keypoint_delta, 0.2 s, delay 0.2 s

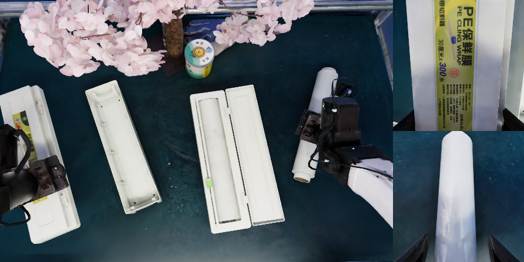R 318 718 252, 21 78 59, 95 0 -33, 70. L -327 623 93, -12 95 29, 92 0 38, 86. Camera 769, 0 95 30, 100 0 0

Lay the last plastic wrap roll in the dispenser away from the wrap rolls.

R499515504502501497494501502 L500500500463500485537500515
